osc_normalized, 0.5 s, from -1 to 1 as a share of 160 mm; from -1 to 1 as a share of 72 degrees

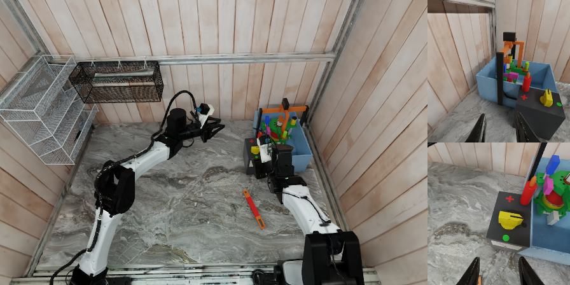R 389 -259 169, 79 20 -58, 24 -97 -1, 45. L 536 -115 222, 37 -92 -12, -93 -38 -1, 32. Camera -115 -96 903, 63 1 -78, -2 -100 -3

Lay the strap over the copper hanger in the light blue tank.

[-0.443, 0.122, -0.432, -0.014, 0.035, 0.052, 0.03, 0.000, 0.000, 0.000, 0.000, 0.000, 0.000, 0.31]
